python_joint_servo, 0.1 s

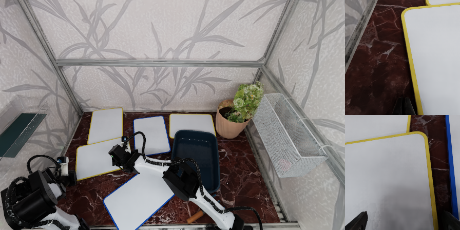R joints 59 145 115 -17 22 39, 381 207 32, 66 34 -68, 28 -94 -20, 87. L joints 42 92 21 27 25 23, 291 470 13, 77 12 -63, 15 -99 -1, 0. Camera -121 -34 888, 69 -3 -73, -2 -100 2
right.servo_j([1.035, 2.531, 2.002, -0.297, 0.393, 0.676])
right.gripper.move(0.087)
left.servo_j([0.741, 1.610, 0.366, 0.470, 0.438, 0.399])
left.gripper.move(0.000)

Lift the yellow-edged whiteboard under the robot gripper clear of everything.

right.servo_j([1.035, 2.565, 1.996, -0.280, 0.408, 0.673])
left.servo_j([0.739, 1.647, 0.345, 0.535, 0.434, 0.398])
